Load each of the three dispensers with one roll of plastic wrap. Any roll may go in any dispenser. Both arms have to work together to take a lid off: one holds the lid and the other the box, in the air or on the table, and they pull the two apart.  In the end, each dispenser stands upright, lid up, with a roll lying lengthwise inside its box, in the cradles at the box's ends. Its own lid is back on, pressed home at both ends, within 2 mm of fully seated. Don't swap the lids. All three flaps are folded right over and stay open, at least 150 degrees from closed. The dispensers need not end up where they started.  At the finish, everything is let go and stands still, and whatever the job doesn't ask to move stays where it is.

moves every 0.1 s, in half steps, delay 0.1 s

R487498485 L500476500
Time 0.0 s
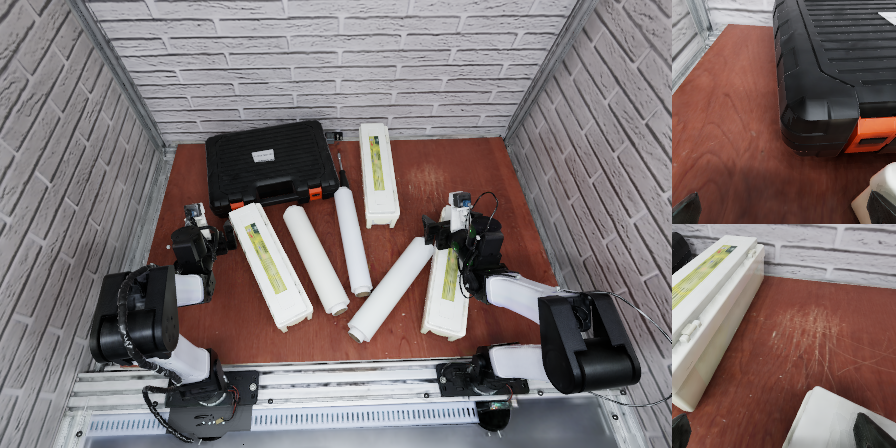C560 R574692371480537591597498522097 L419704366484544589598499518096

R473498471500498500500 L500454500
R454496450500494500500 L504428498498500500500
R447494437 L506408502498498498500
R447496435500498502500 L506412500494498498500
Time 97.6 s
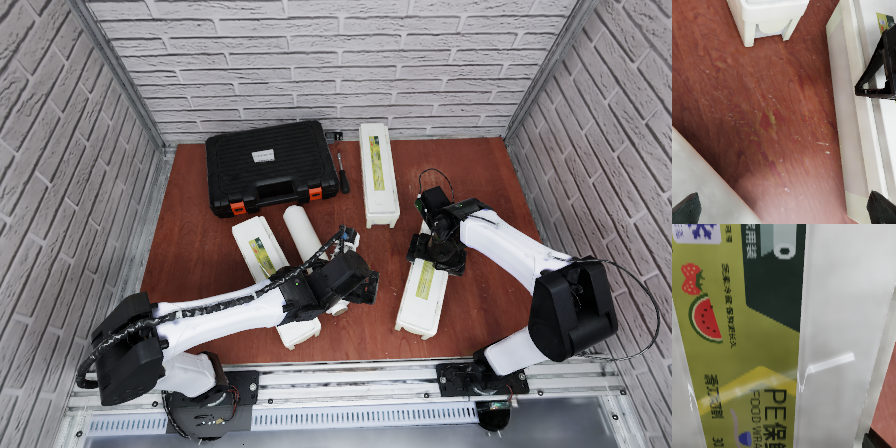C560 R570704338502600505596500472088 L518685322539569561592477468096

R572490498500472500490 L512494467536472508500
R572490500502468502490 L508502466537466512500
R558490497502472502490 L505508472531470514500
R554490499502476502490 L510504458535470514500
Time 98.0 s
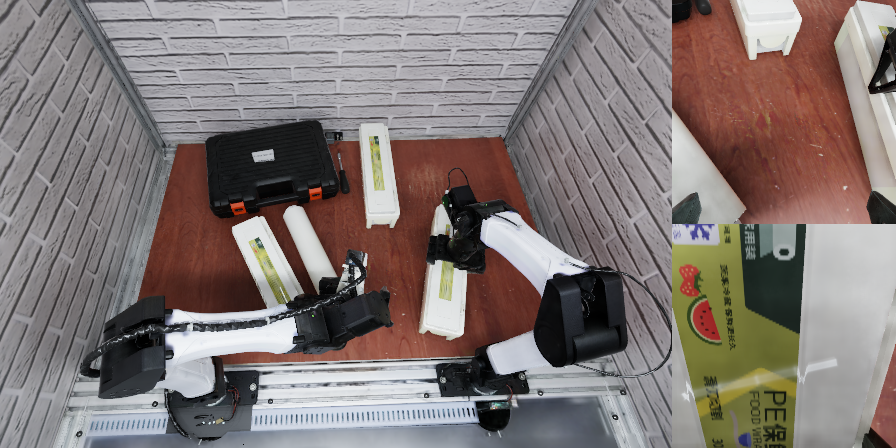C560 R580704338501600505598500479088 L521687314531562572595485472096

R542490498502476502490 L510488456541466512500
R526494499502480502490 L517484443547464512500
R516498499504484502490 L515490433549466516500
R504508498504490502490 L500492452545468516500
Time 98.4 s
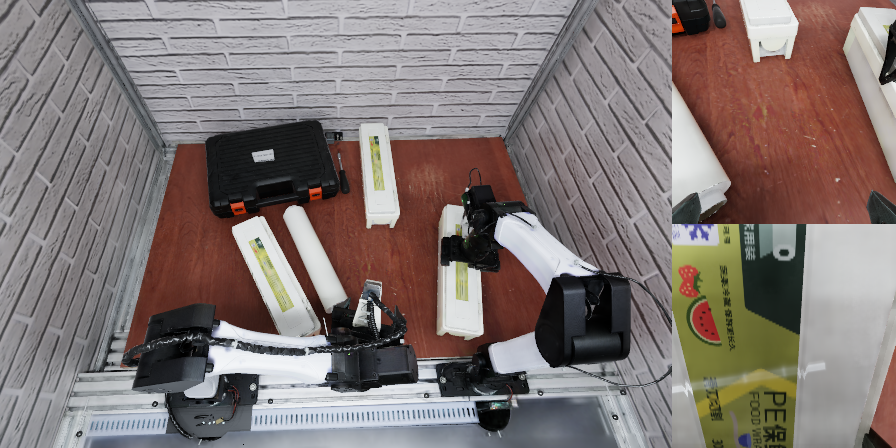C560 R584704338501600505599500486088 L527687304519550584598493482096

R502518496502492502490 L488490467541472516500
R498522496500492502490 L475486489531480514500
R494526496500492502490 L476482501525488511500
R492526496498492502490 L480484505519496511500
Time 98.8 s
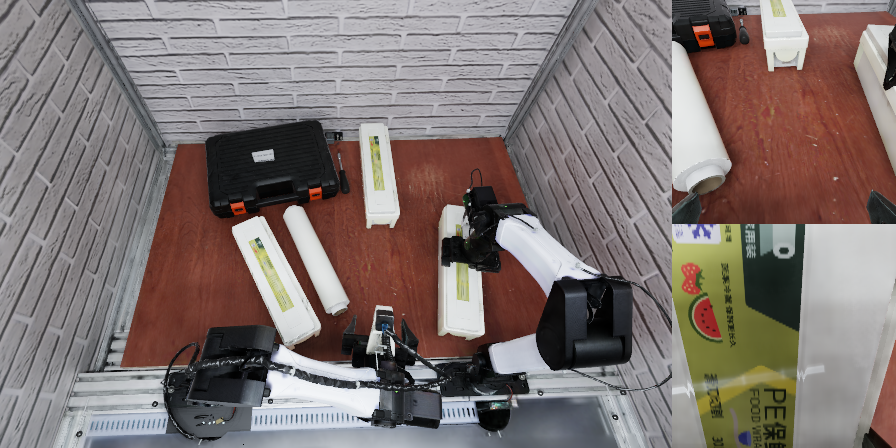C560 R584704338501600507599500486088 L527687299507540591600497493096

R492526496498492502490 L490488504515500511500
R492510496498492502490 L496492500511502511500
R492498496496492502490 L498494500511502511500
R492496496498492502490 L500496498509502510500
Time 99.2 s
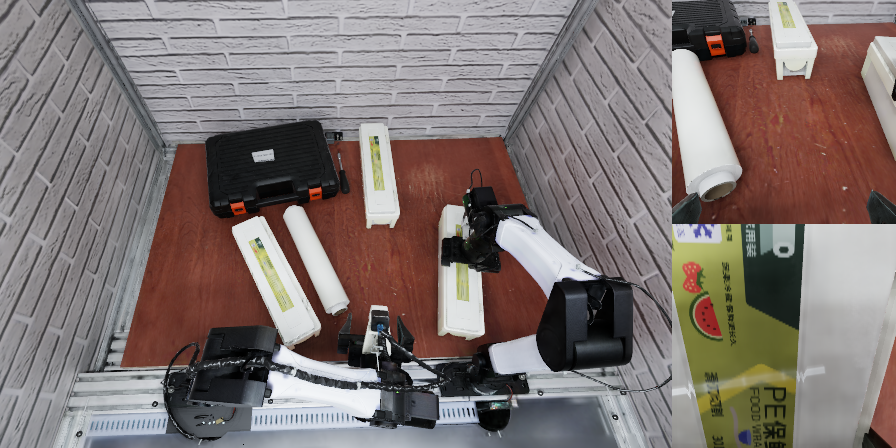C560 R584704338501600507599500486088 L525685300506537593600498494096

R492496496498492502514 L502500498506502508500
R492494498498492502510 L500502498504502506500
R492486498498492502510
R494478498498494502500
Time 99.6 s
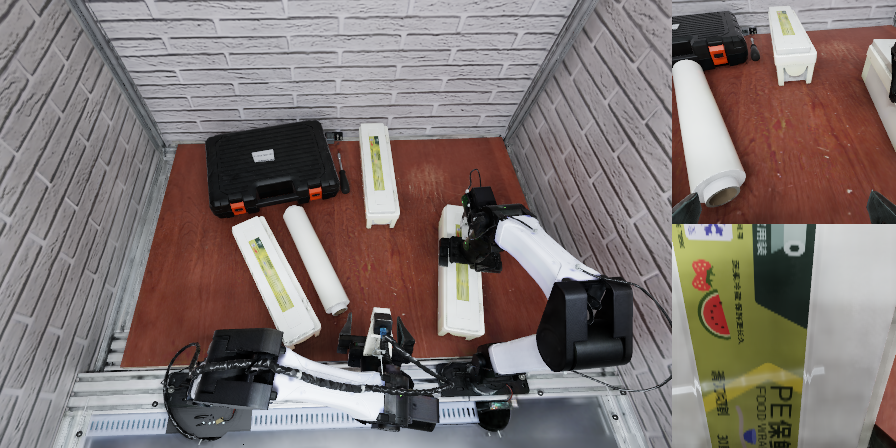C560 R584704338501600507599500488096 L526685300506534594600502494096

R494472500
R494468504
R492468504
R492468502
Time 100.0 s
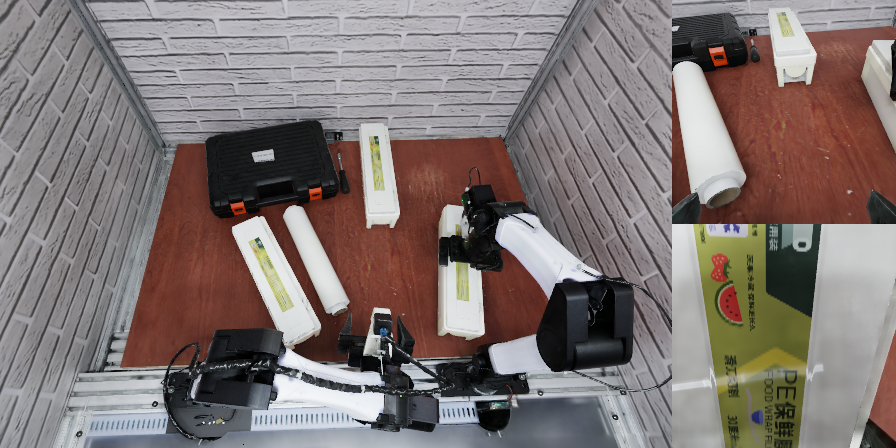C560 R584702338501600506599499488097 L526685300506534594600502493096

R492472502
R492474502
R490478502
R490480502
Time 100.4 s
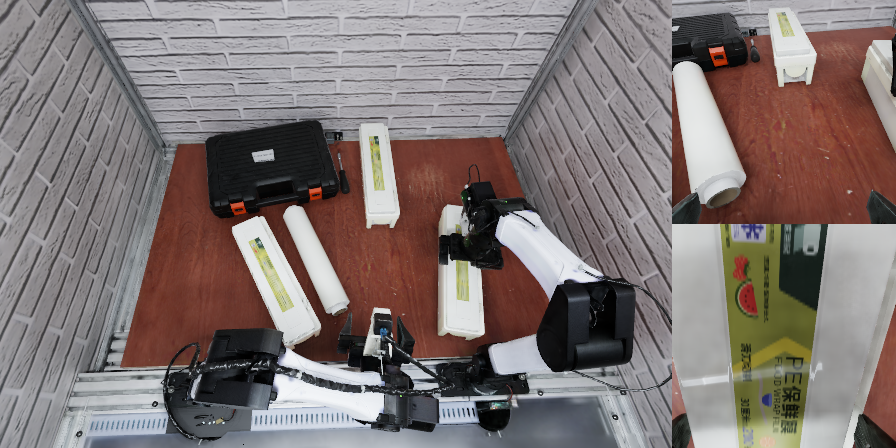C560 R583700338501600505599499490097 L526685300506534594600502493096

R492482502
R494482504
R494482504
R494484506
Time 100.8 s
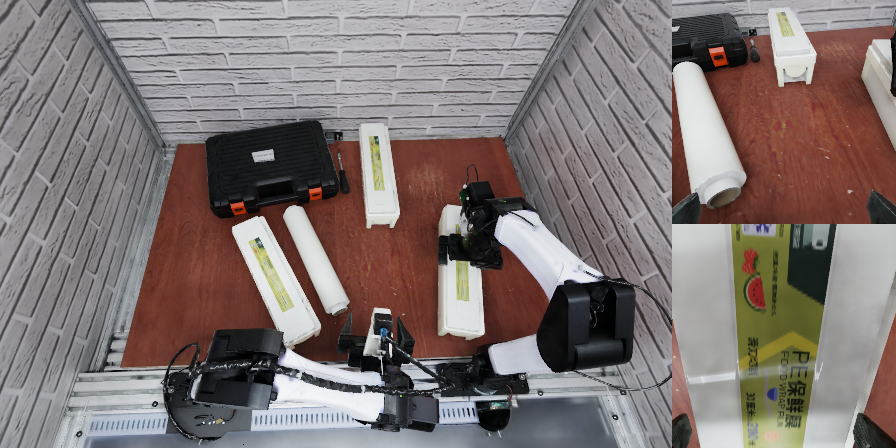C560 R582699338502600505599499490097 L526685300506534594600502493096

R494486504
R496490502
R496494500
R498496500
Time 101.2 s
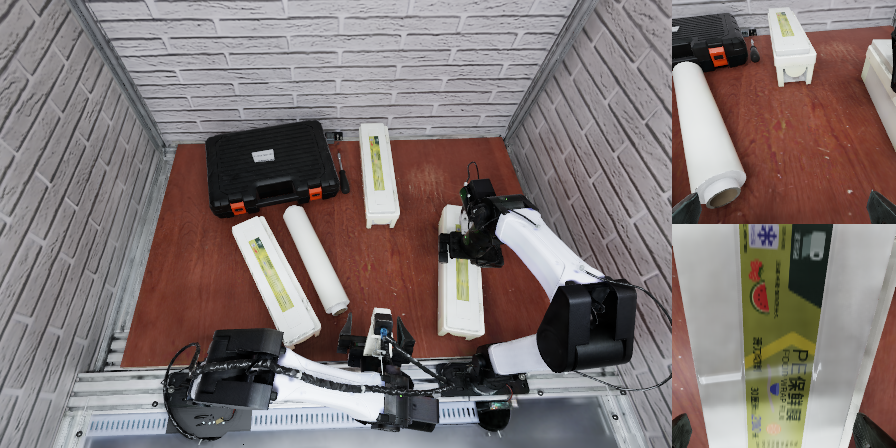C560 R582698338502600505599499490097 L526685300506534594600502493096

hold
hold
hold
hold
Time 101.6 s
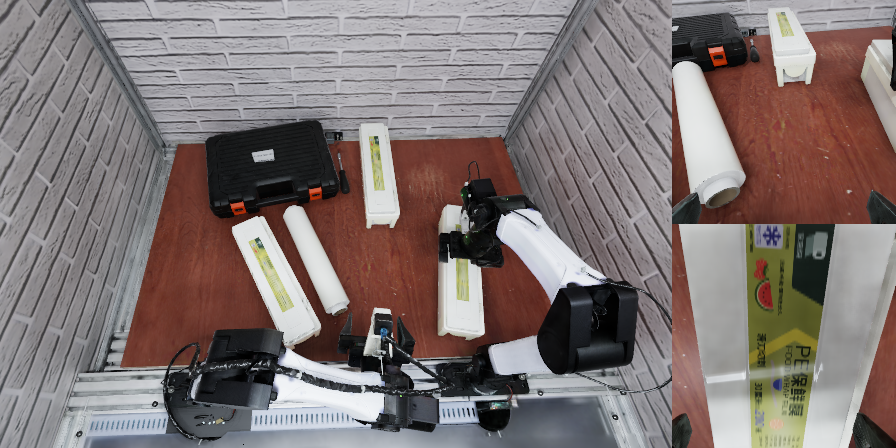C560 R582698338501600506599500490097 L526685300506534594600502493096

hold
R504508504500504502489
R508516506502506506489
R508518506502506504494
R508520504
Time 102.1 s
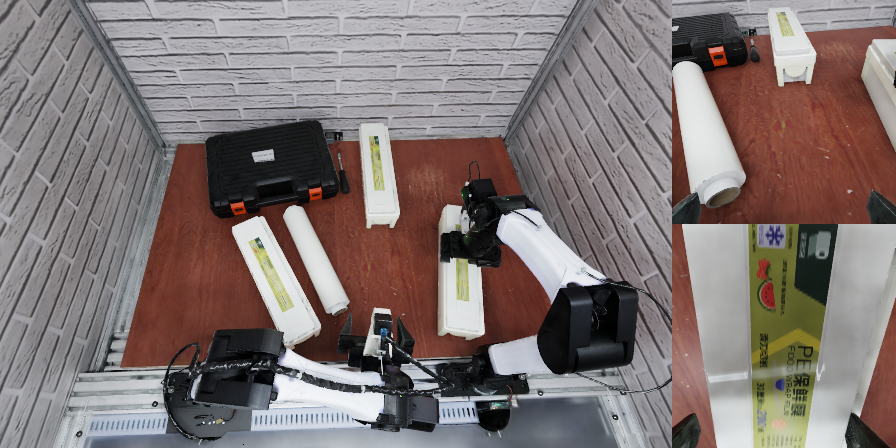C560 R582698339499600507599502489086 L526685300506534594600502493096

R504518500498502502472
R504516498498500502472
R502516498498500502485
R502516498498500502488
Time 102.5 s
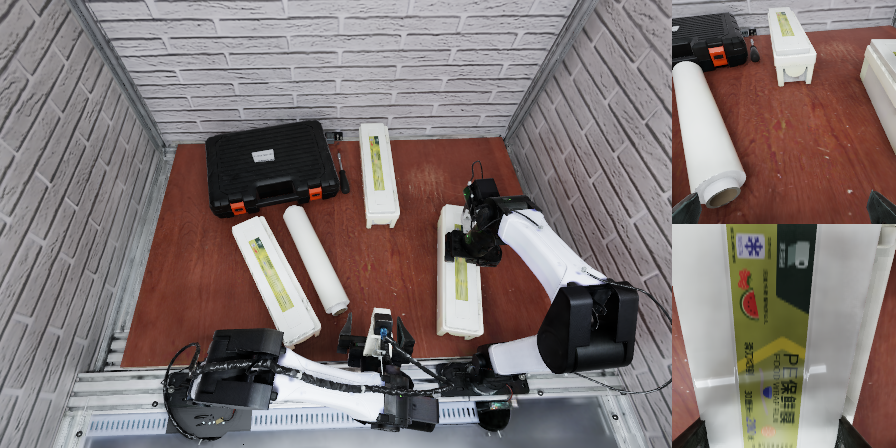C560 R582698339499600507599502488071 L526685300506534594600502493096

R502516496496500502488
R500516496496500502488
R500514498498500506490
R502514498498500510490
R500510496499500520490
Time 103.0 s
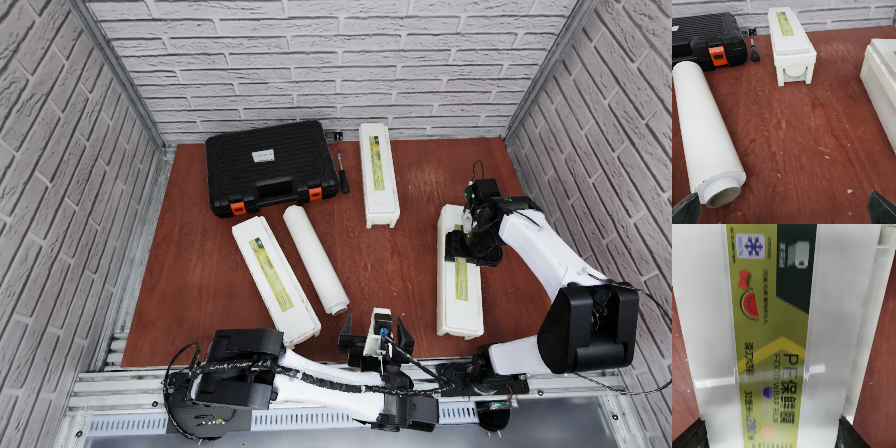C560 R582698339497600508599504488071 L526685300506534594600502493096

R502510498501500526490
R502508496501500530490
R500508496501500530490
R500508496499500528490
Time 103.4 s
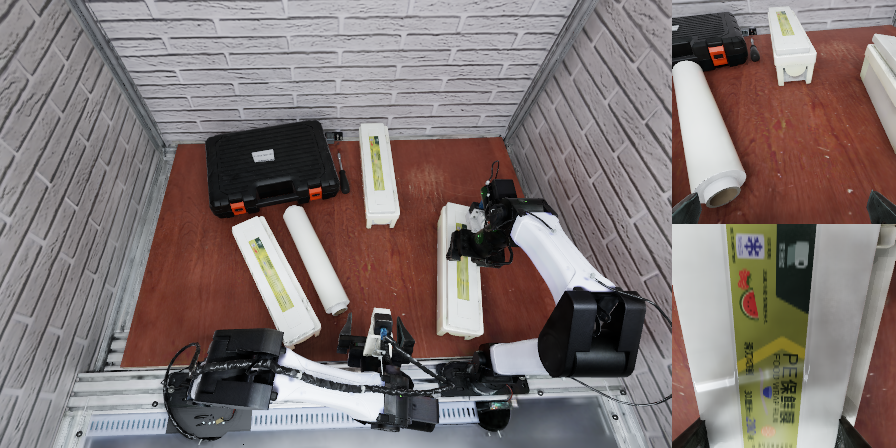C560 R583696339481598510597520488071 L526685300506534594600502493096

R500508496499500526490
R500508496497500514490
R498510498496500504490
R504504496493500482527
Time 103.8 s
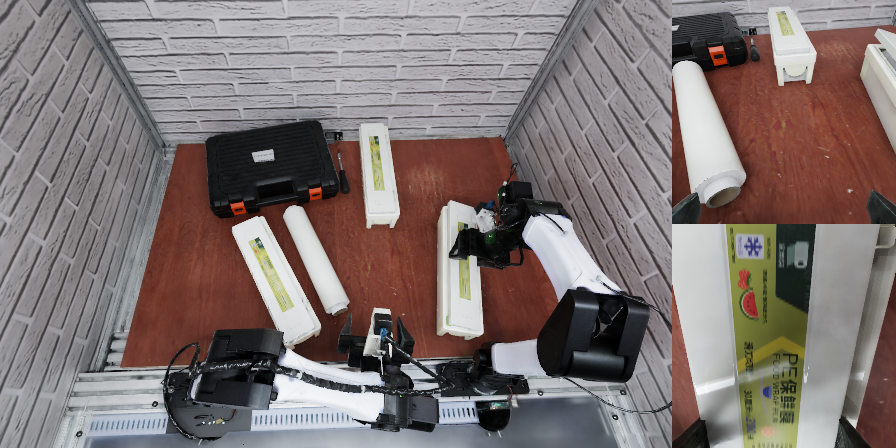C560 R583695339472595512595529489071 L526685300506534594600502493096

R510498494490500463527
R508494496488502451519
R506486500491504443500
R510482502491506441500
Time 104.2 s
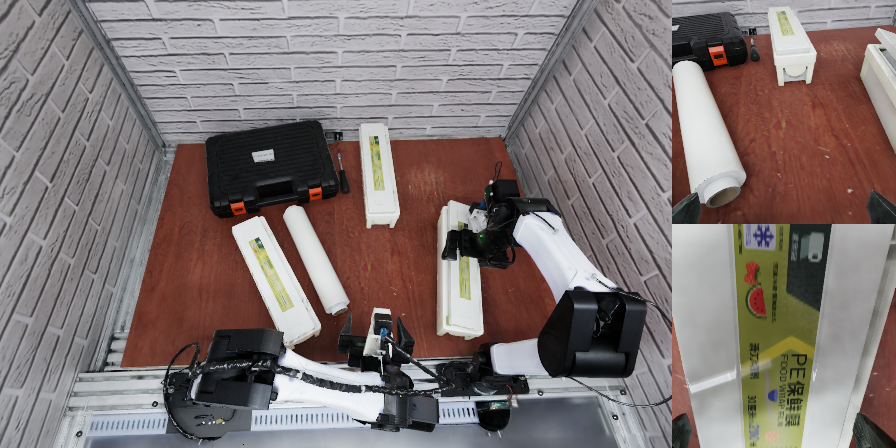C560 R581695339491599508599510491097 L526685300506534594600502493096

R516482501491508439500
R522480499491510437500
R526478497493510436500
R526474495495510436500
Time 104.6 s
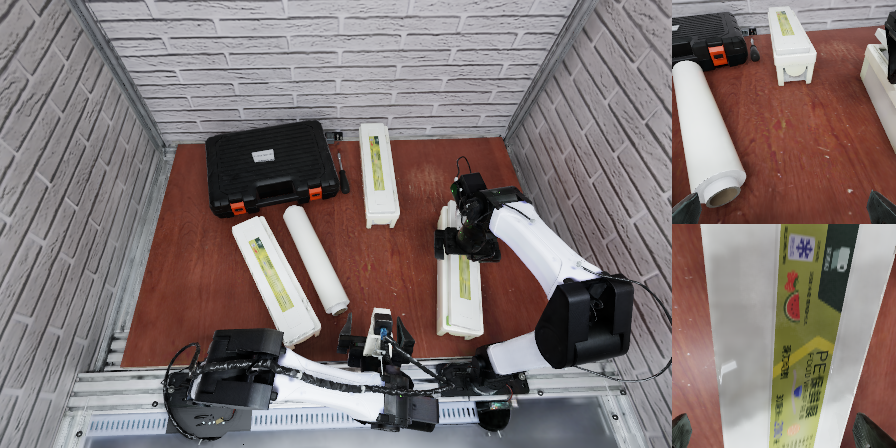C560 R580695339517599504598484492097 L526685300506534594600502493096

R528470495495508434500
R528468495495508434500
R530466497495506434500
R536468494497506446500
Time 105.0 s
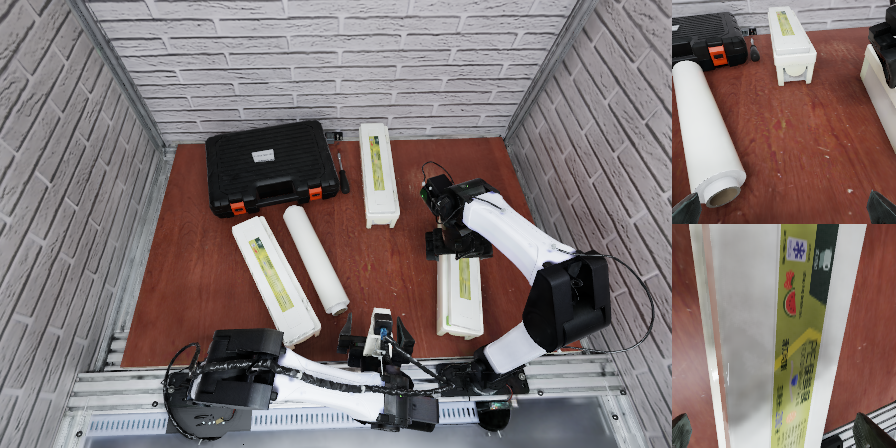C560 R580693339539592500592461492097 L526685300506534594600502493096

R542470492500506460500
R542466494501504472500
R534462496501502480500
R536454496501500484500
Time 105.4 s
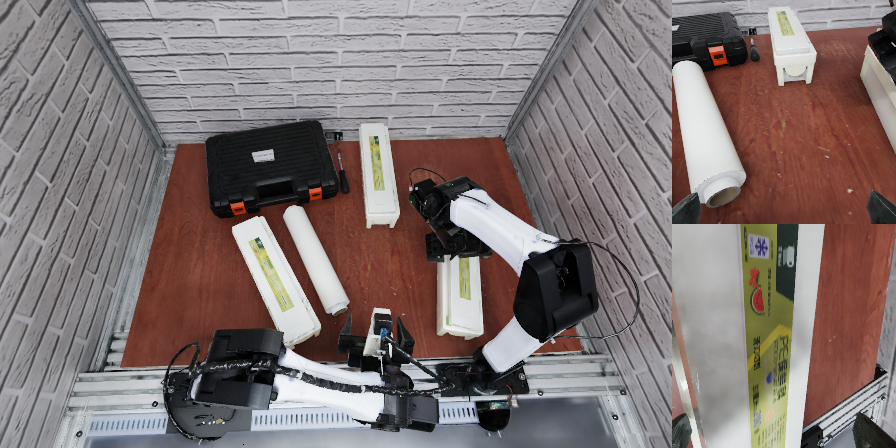C560 R583692339550587499586450491097 L526685300506534594600502493096

R540444496503500486500
R550436494502498490500
R558432493502496492500
R569434489502496498500
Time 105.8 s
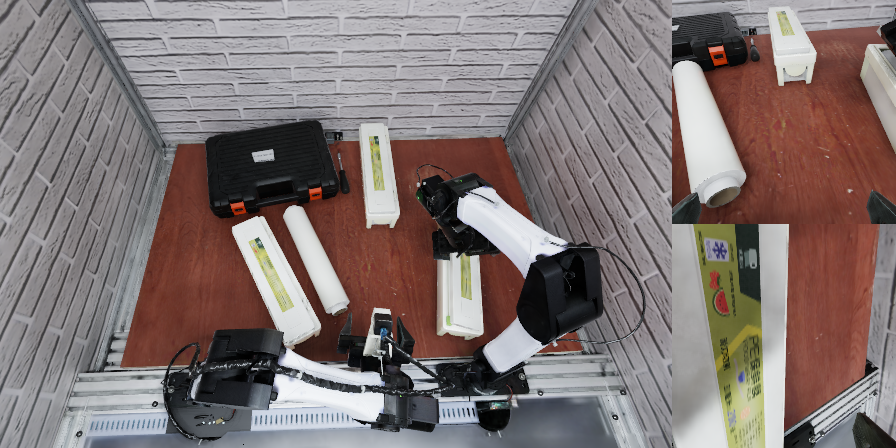C560 R588688339549587499586451488097 L526685300506534594600502493096

R573442488500494502500
R573452486500494510500
R569464485501492518500
R565480489501490524500
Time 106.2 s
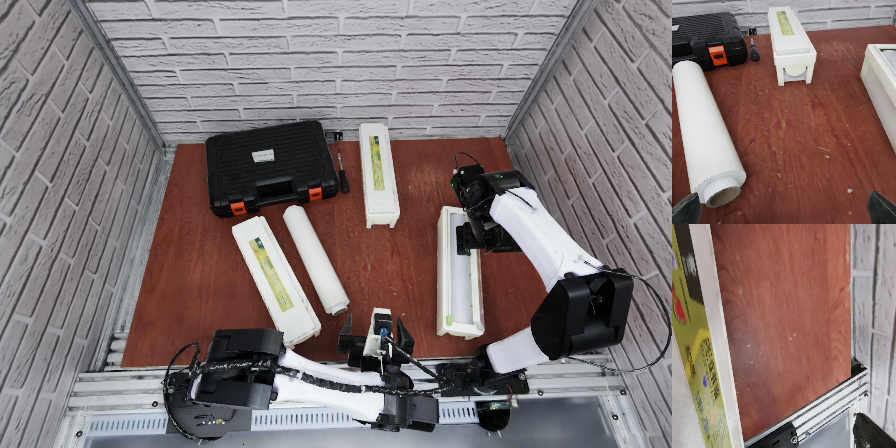C560 R600681337543590499589457484097 L526685300506534594600502493096

R554492493503488524500
R542502494501486522500
R528504497501484524500
R520498501503486526500
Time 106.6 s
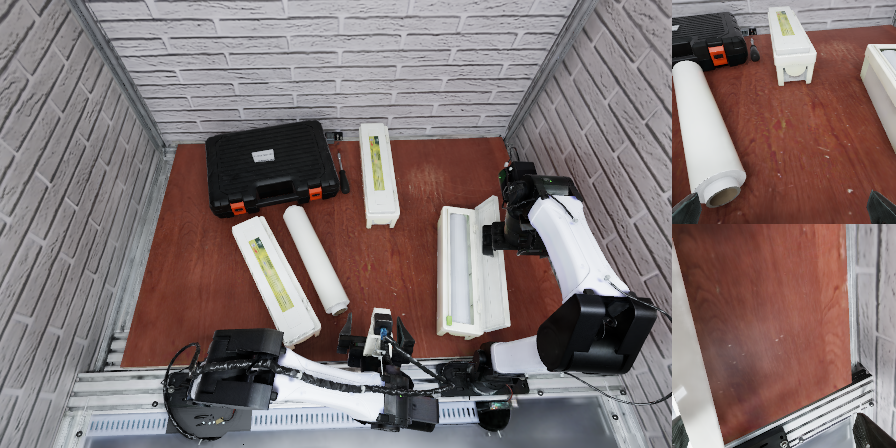C560 R610681335531595500594469484097 L526685300506534594600502493096

R510494502505488520500
R512478501503490512500
R518460501504490504500
R516460503504492500500
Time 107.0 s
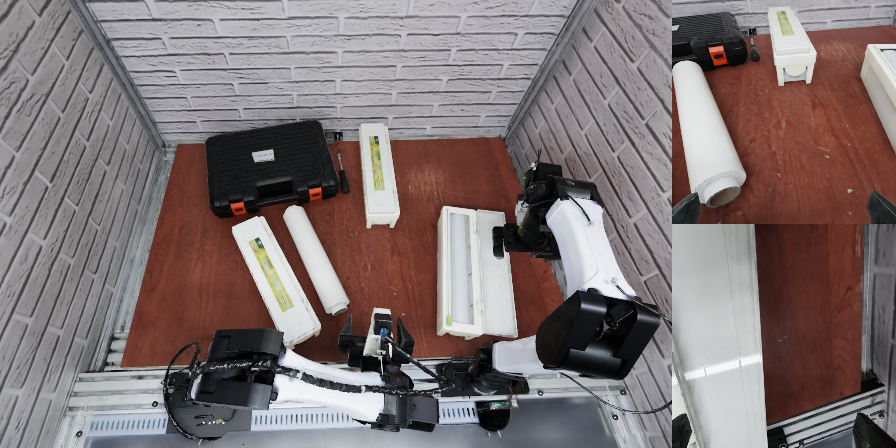C560 R612681335522598502597479487097 L526685300506534594600502493096

R512468501504494498500
R502482494
R500484494
R500484494
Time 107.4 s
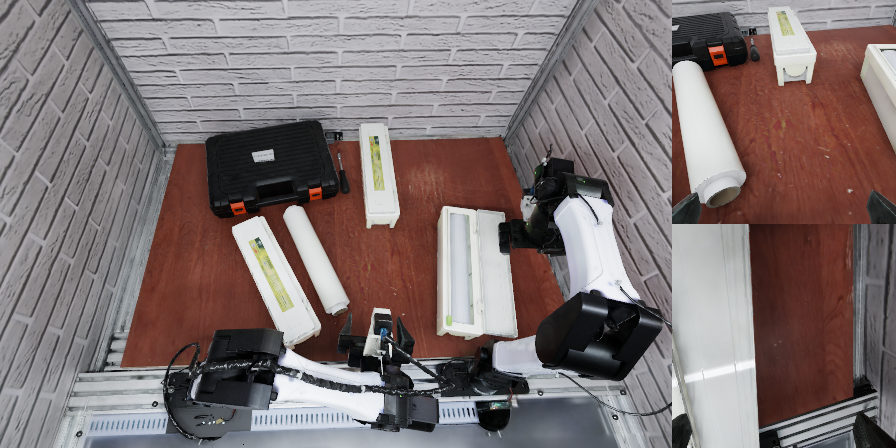C560 R614679336521598504597479488097 L526685300506534594600502493096

R502484494
R502484496
R502486498
R502492498
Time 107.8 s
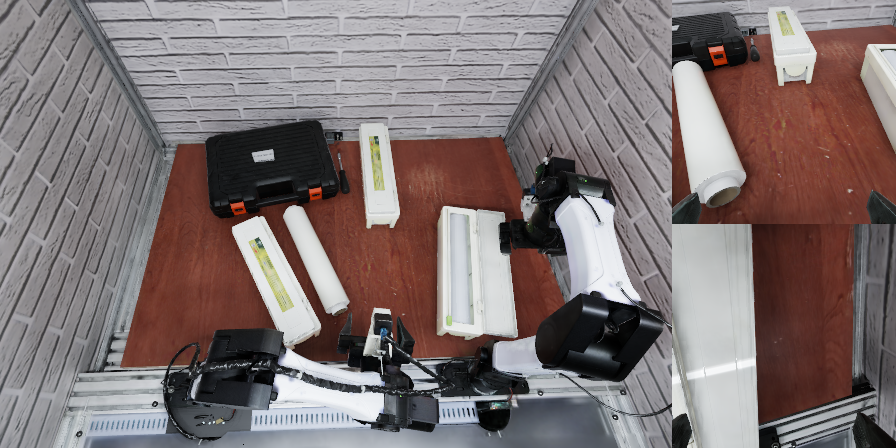C560 R613678335521598504597479489097 L526685300506534594600502493096

hold
hold
hold
hold
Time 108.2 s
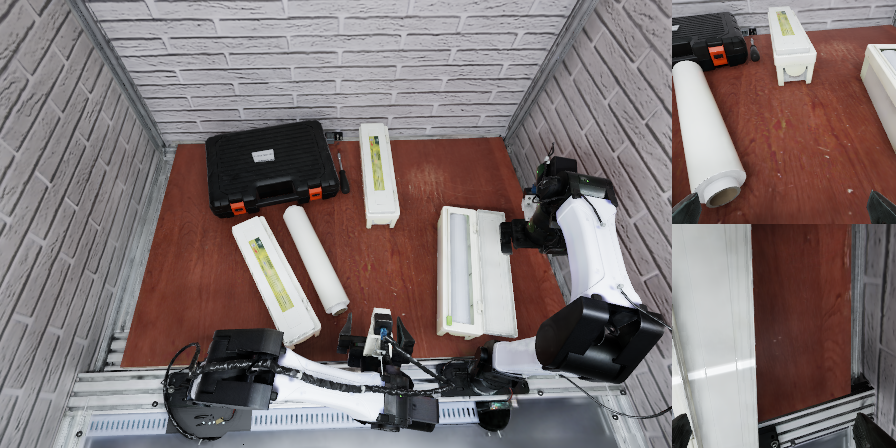C560 R614677335522598504597479489097 L526685300506534594600502493096

hold
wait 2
R485502517502500500500
R468504532506498502500
R451508554510498504500
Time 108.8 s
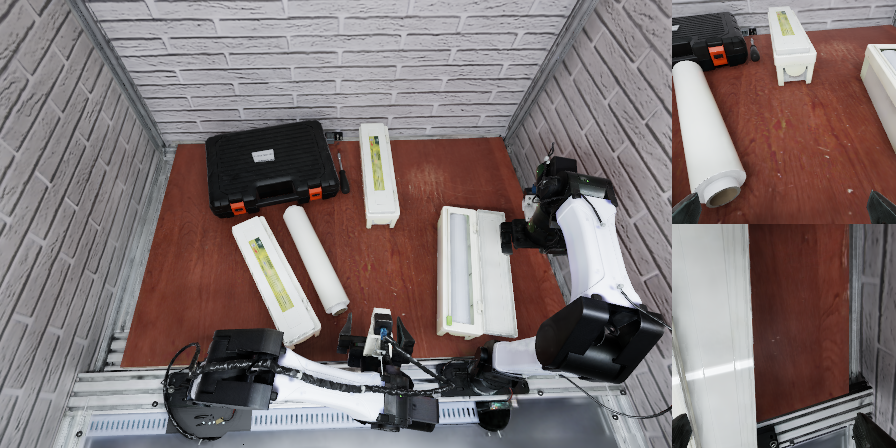C560 R612677336522597505597478489097 L526685300506534594600502493096

R439512565512498507500
R434514575514500507500
R449512562514502507500
R449510564516502509500
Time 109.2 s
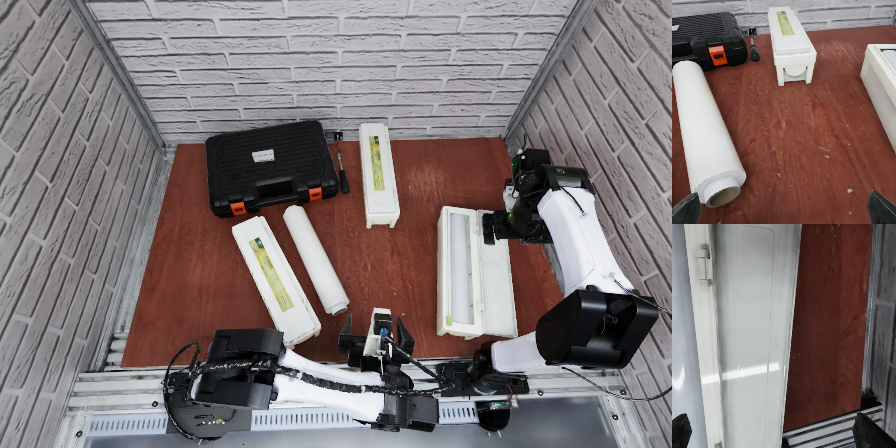C560 R603678345521597510598480493097 L526685300506534594600502493096

R445512567516502509500
R432512579517500511500
R443514565514500509500
R443512565514502509500
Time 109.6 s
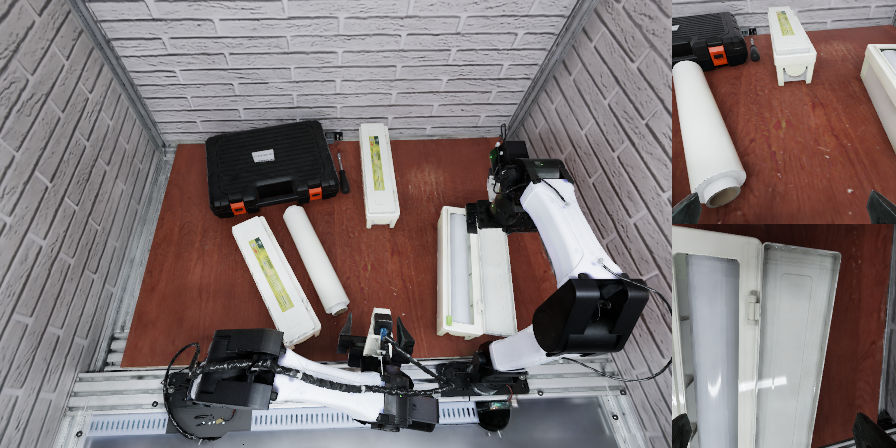C560 R595679353519597516598482494097 L526685300506534594600502493096

R441512569516502509500
R430512579517500511500
R443512565516500509500
R443512565516500509500
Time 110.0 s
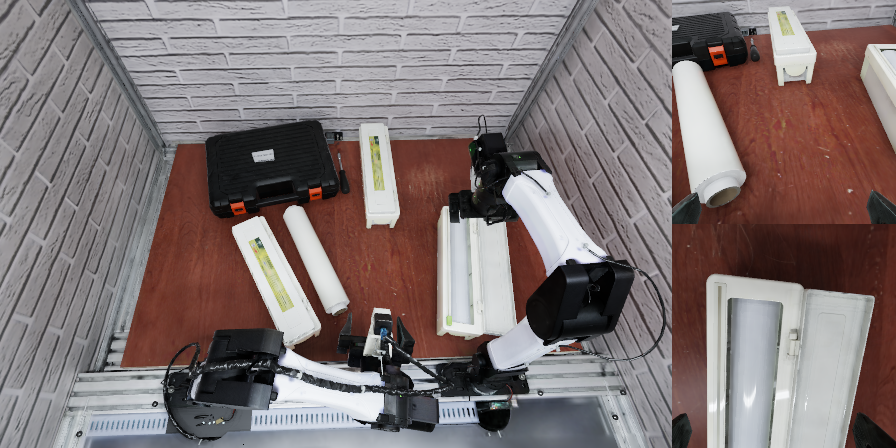C560 R587680361516596522599484495097 L526685300506534594600502493096

R438512571515500511500
R428512581517498511500
R441514567514500509500
R441514565514500509500
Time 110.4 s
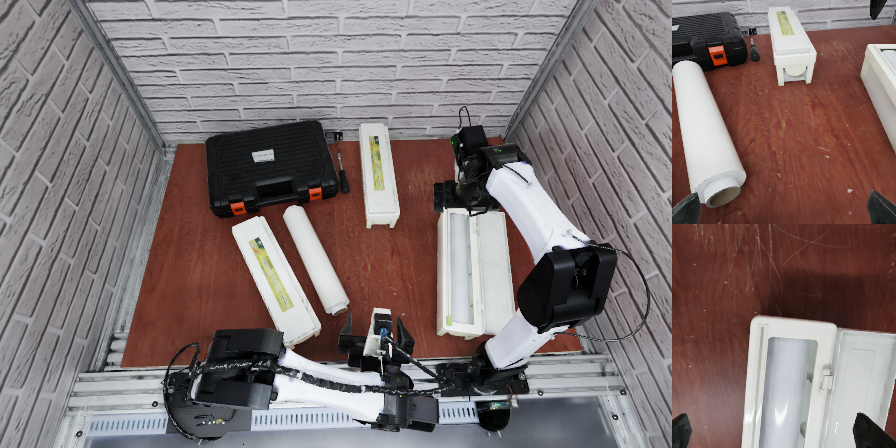C560 R579681370514595528599487497097 L526685300506534594600502493096

R437512569515498511500
R428512581517498511500
R439512565516498509500
R439514567514498509500
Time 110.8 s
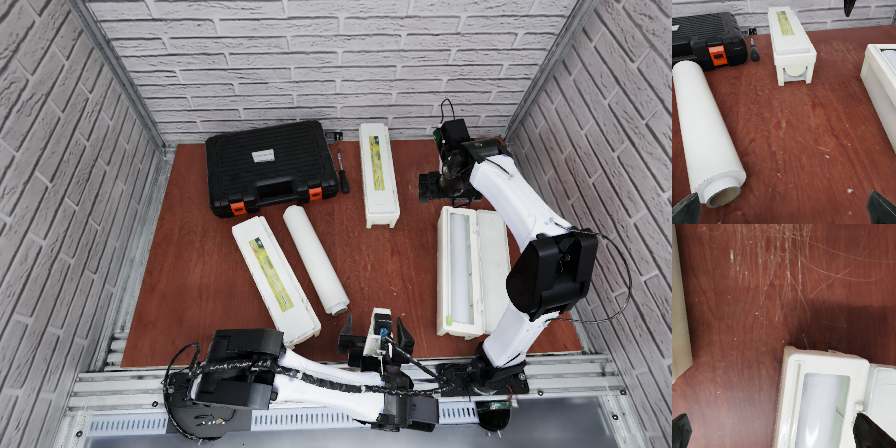C560 R570682379510593534599489498097 L526685300506534594600502493096

R437514569516498509500
R426512580518498509500
R437514565514498509500
R439514565514498509500
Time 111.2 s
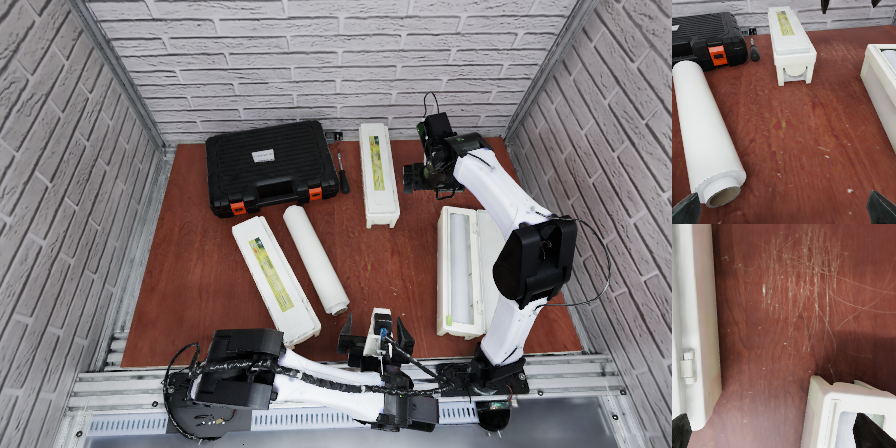C560 R562683387507591540600492500097 L526685300506534594600502493096

R439514569516498509500
R428514579518498509500
R437516565516498507500
R439518563514498507500
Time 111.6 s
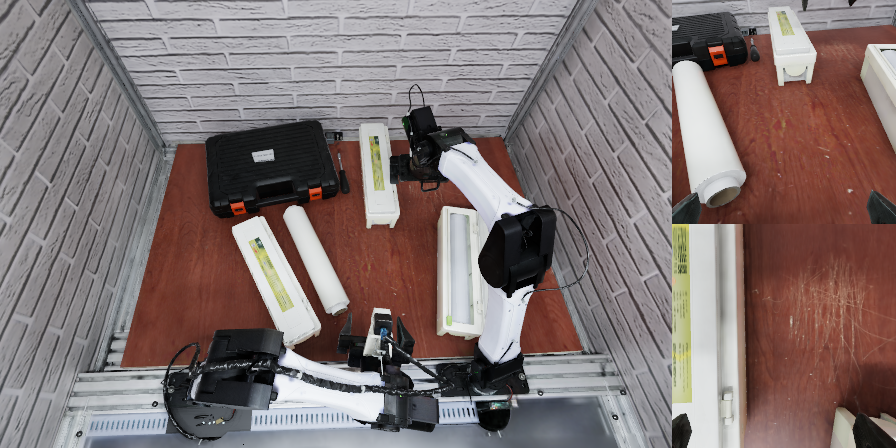C560 R553684396503589546600495502097 L526685300506534594600502493096

R445516559514498507500
R445512563516498507500
R447516555514498507500
R452516548512500505500
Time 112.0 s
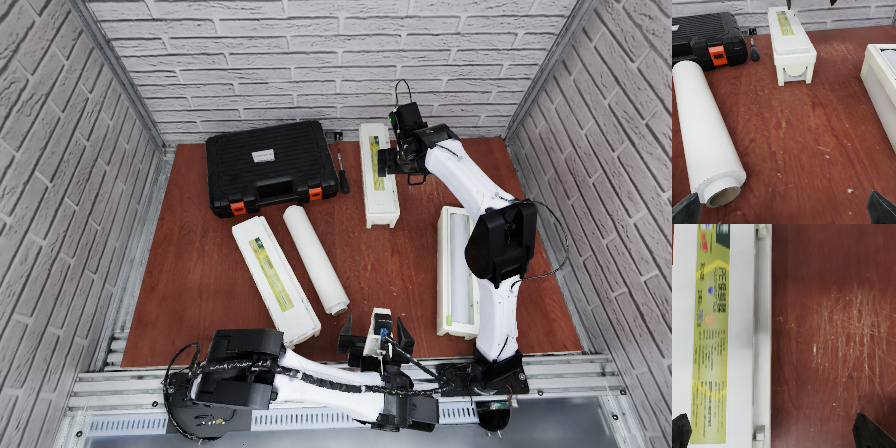C560 R547684403501587550600497504097 L526685300506534594600502493096

R464514536508500504500
R470514533508502504500
R472514531506502504500
R472516531506500504500
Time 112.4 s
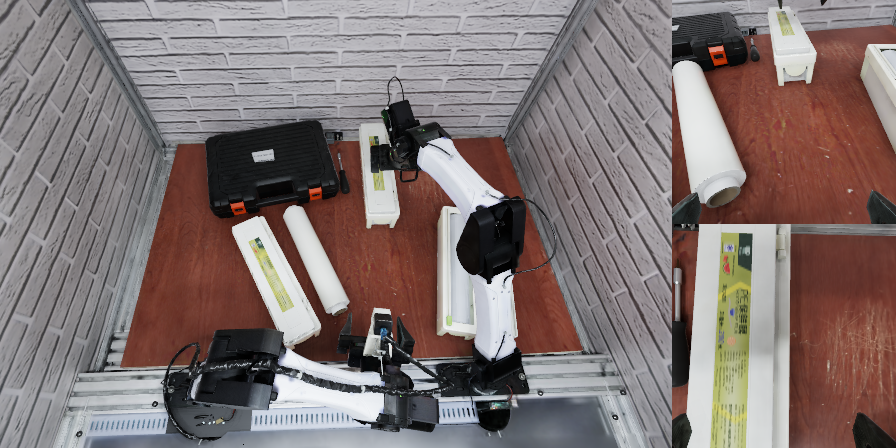C560 R544684407500585553600498505097 L526685300506534594600502493096

R471518529506500504500
R471522523
R471520525506500502500
R471518525506500502500
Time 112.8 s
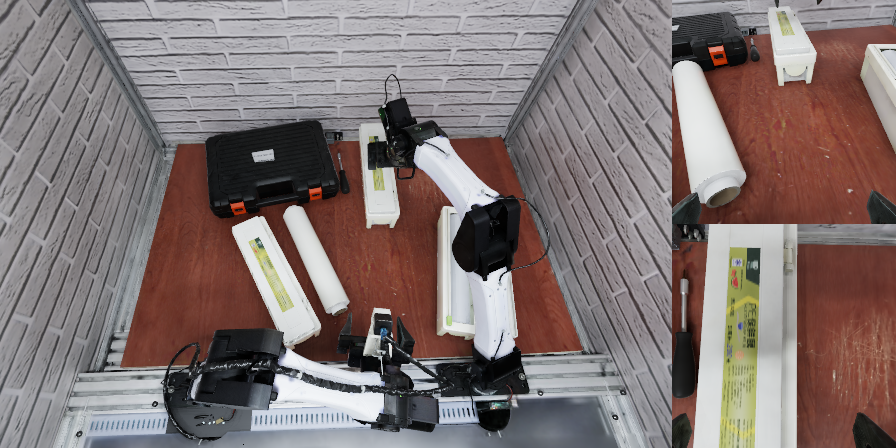C560 R541685409499584554600498505097 L526685300506534594600502493096

R477518519
R481516517
R483516515
R483516515
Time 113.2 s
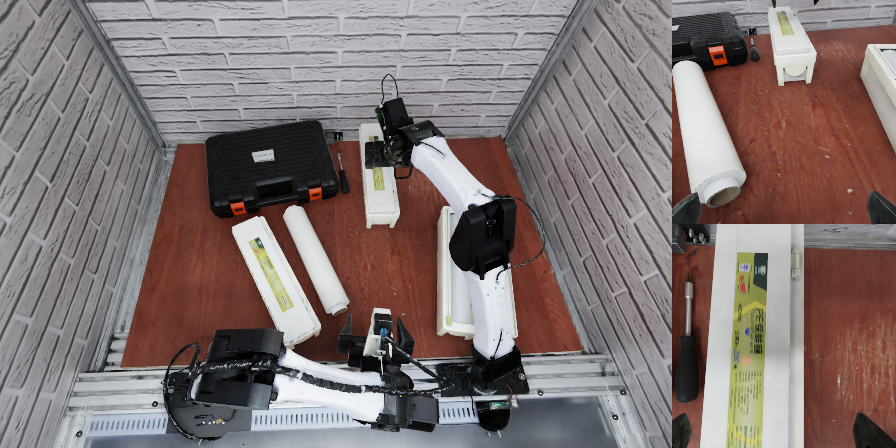C560 R540685410499584555600498506097 L526685300506534594600502493096

R483516515
R483516515
R485516511
R490508507
R496500506
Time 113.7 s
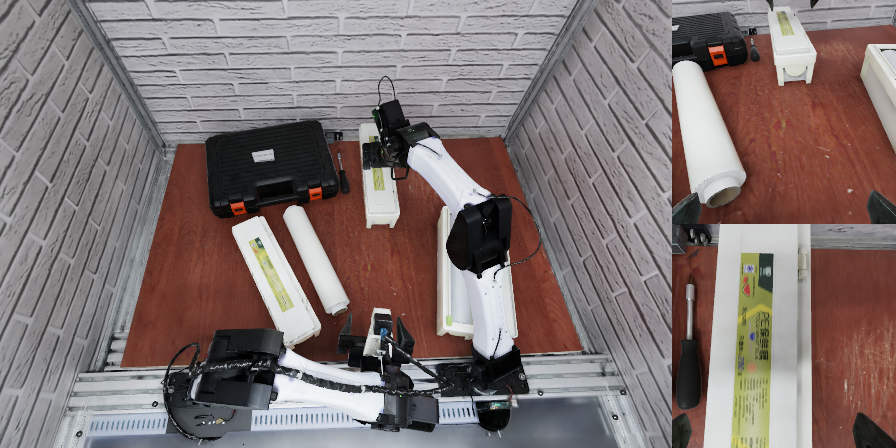C560 R538687411498583555600498505097 L526685300506534594600502493096

R500498504
hold
hold
hold
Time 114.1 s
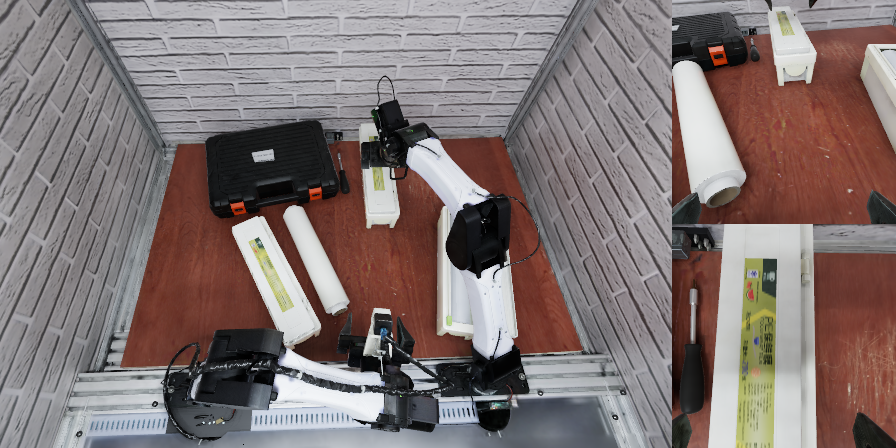C560 R538687412498583556600499505097 L526685300506534594600502493096

hold
R495506514
R487514527
R484530531
R489548521494498498500
R498558504490498498500
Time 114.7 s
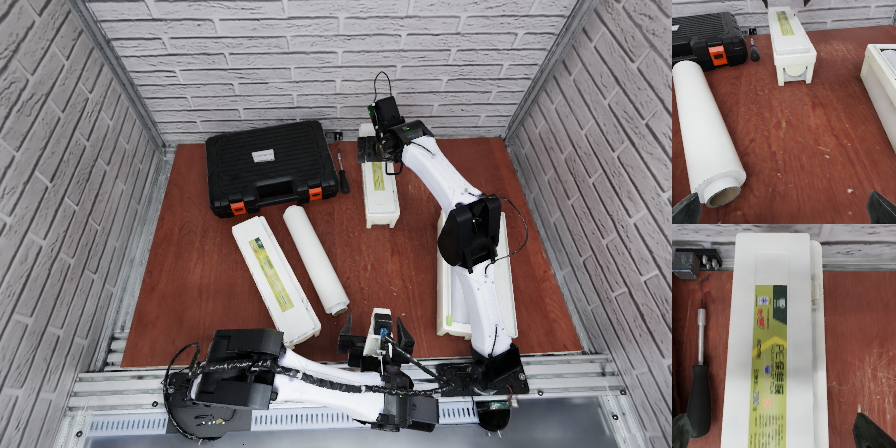C560 R535689418497581558600500505097 L526685300506534594600502493096

R500556498492498498500
R502536494
R500536496
R500530496
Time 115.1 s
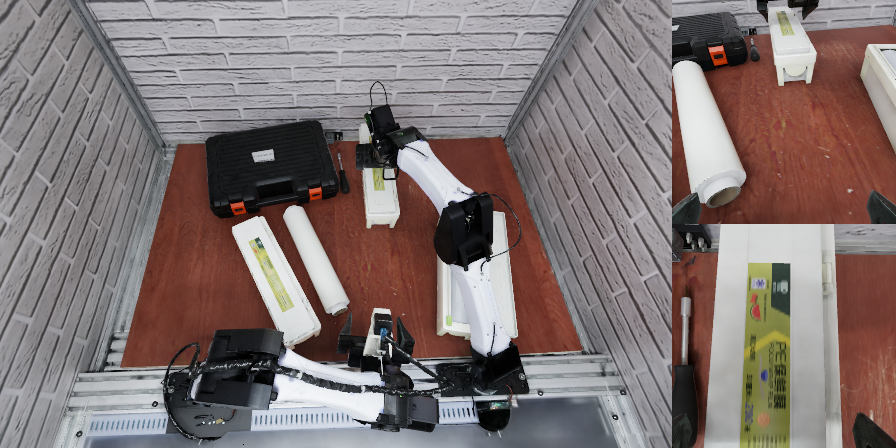C560 R535697418498583555600499505097 L526685300506534594600502493096

R500524498
R500522498
R500514498
R500510498
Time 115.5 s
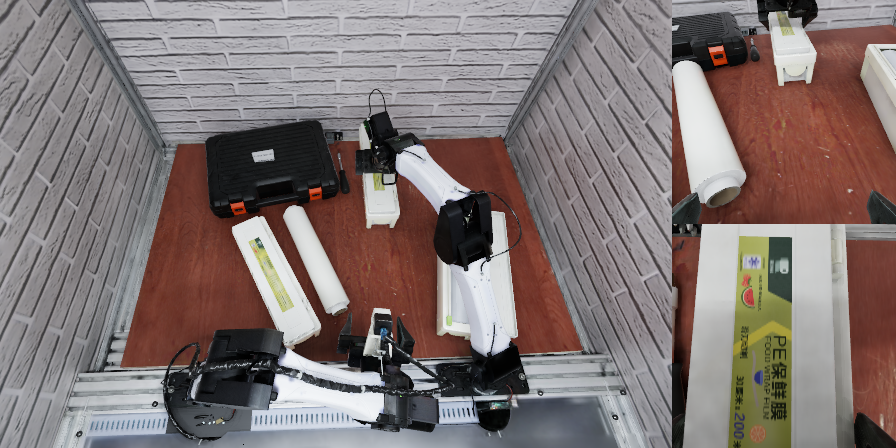C560 R535701418498583555600499505097 L526685300506534594600502493096

R500512496
R500514496
R500508496
R500504496
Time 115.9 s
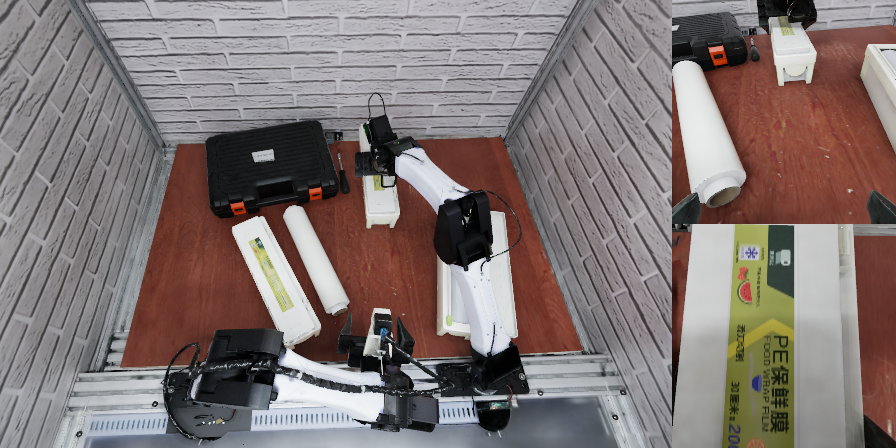C560 R535704418498583556600499505097 L526685300506534594600502493096

R500500494
R502498494
R502500492
R502500492
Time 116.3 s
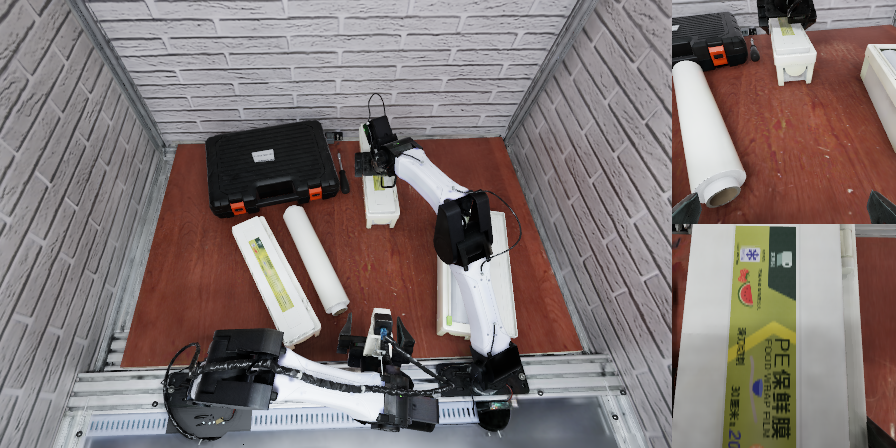C560 R535704418498583556600499505097 L526685300506534594600502493096

R502496492
R500488496
R500484498
R500482500
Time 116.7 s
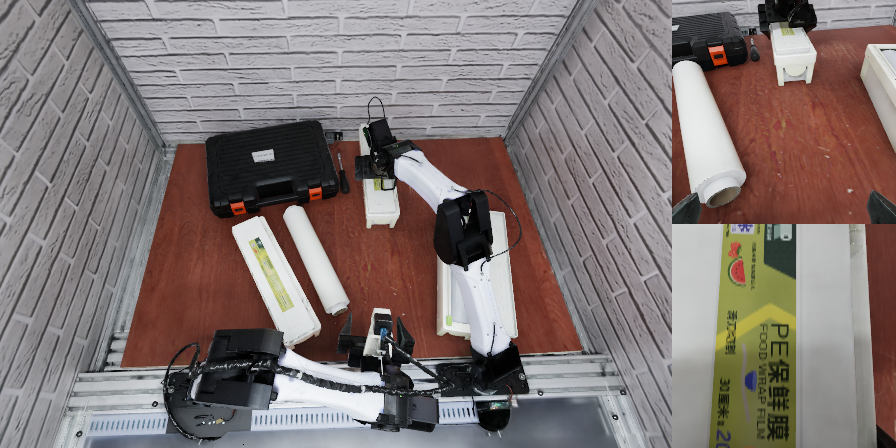C560 R535707417498584554600498505097 L526685300506534594600502493096

R500478502
R500480504
R500488502
hold
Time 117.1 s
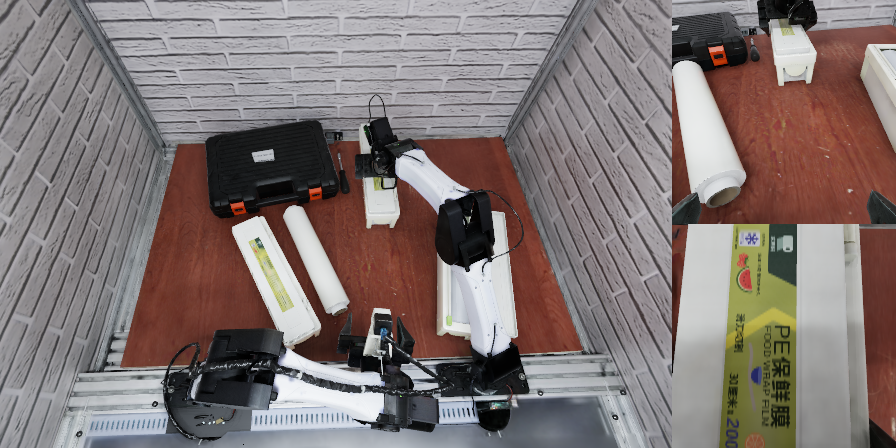C560 R535704417497583555600499506097 L526685300506534594600502493096

hold
hold
R500500502500500500460
R500502502500500500460
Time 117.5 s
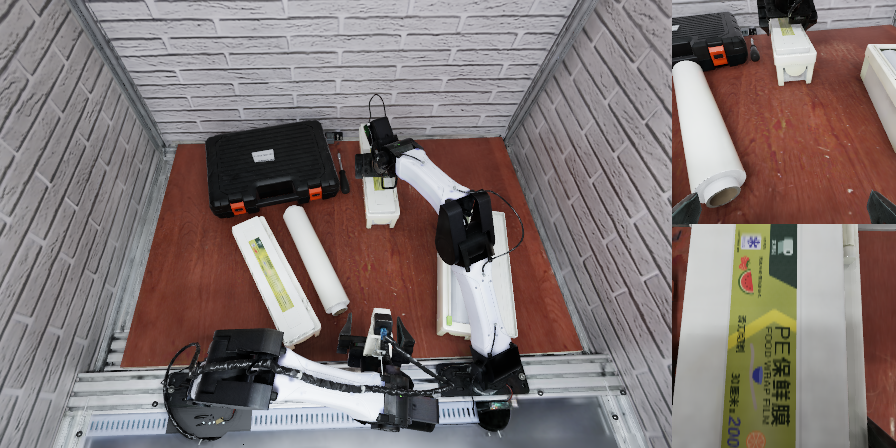C560 R535704417497583555600499506088 L526685300506534594600502493096

R500500502500500500460
R500500502500500500460
R500500502500500500460
R501492482500502500490
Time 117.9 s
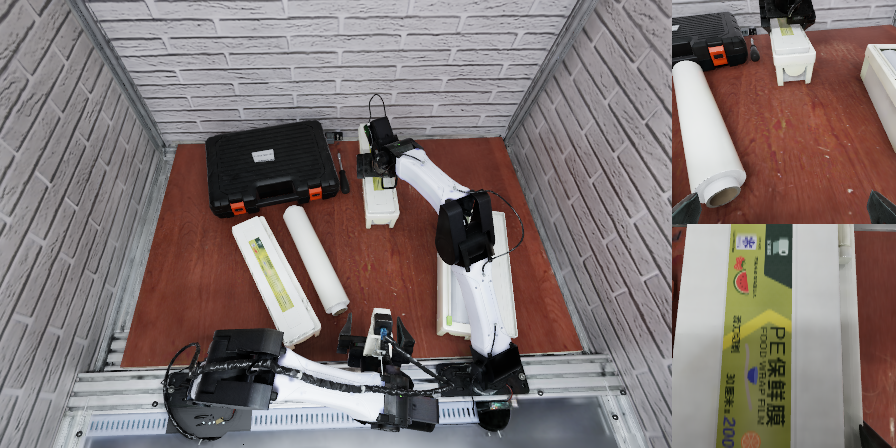C560 R535704417497583555600499506088 L526685300506534594600502493096

R502482460500504500490
R505470436500508500490
R504458420502510500490
R498450418504512500490
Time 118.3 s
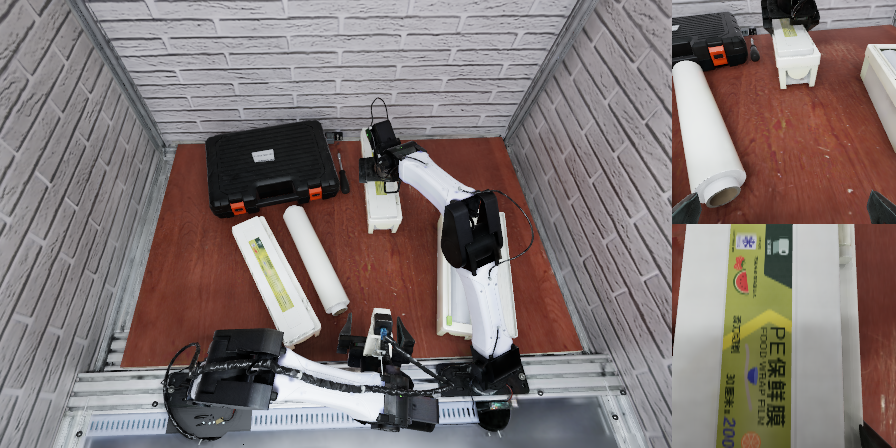C560 R537703408499585552600498505088 L526685300506534594600502493096

R497452444508510502490
R501452448510512502490
R507460440510514502490
R512466424508516500490
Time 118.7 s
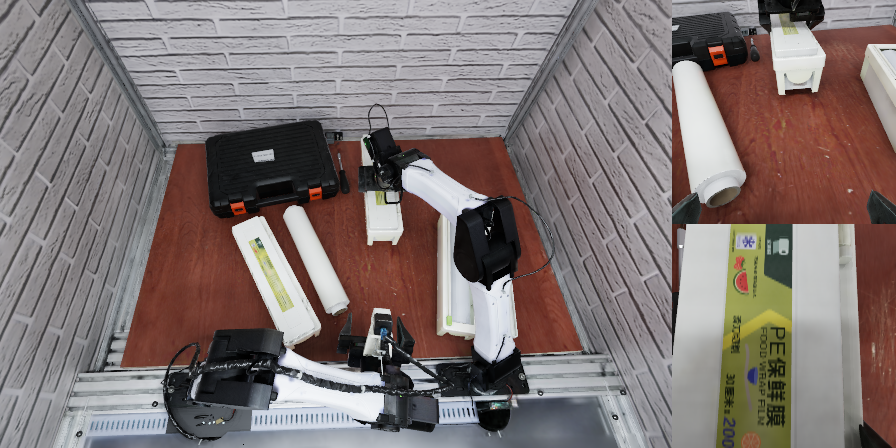C560 R537698397500585552600499503088 L526685300506534594600502493096

R505468446510514500490
R501474448512514503490
R505486442510516500490
R512500424508518500490
